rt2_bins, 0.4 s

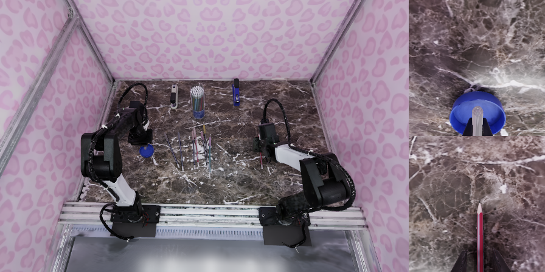R 329 -239 25, 56 0 -83, 0 -100 -1, 23. L 305 303 43, 2 -1 -100, 0 -100 1, 8. Camera -163 -3 963, 49 3 -87, 2 -100 -2

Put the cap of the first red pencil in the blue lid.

0 123 151 150 129 129 132 189 127 128 128 128 129 128 255
